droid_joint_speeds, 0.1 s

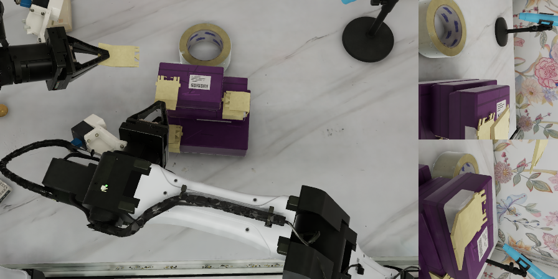R joints 73 129 121 -77 67 -6, 287 77 200, 89 -25 -39, 38 -7 92, 29. L joints 2 93 71 -30 60 -29, 390 175 214, 34 -85 -40, -7 -45 89, 2. Camera -1 5 851, 35 -1 -94, -2 -100 0

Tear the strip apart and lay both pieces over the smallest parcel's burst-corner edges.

[-0.01, -0.10, -0.12, 0.14, -0.03, -0.01, 0.69, -0.02, 0.35, 0.43, 0.11, -0.34, -0.10, 1.00]
